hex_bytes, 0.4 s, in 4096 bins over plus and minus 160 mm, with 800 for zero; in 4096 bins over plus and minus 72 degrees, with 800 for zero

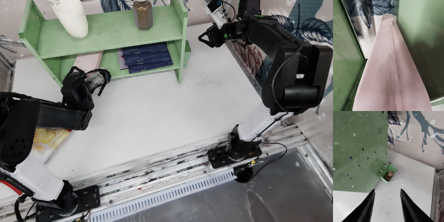R 157 490 625, -62 55 56, 68 1 74, 50. L -348 555 490, -42 11 90, 4 99 -10, 28. Camera 714, 0 87 49, 100 0 0

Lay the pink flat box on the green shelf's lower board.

80080080080080080074A8107BA8097788088076F3
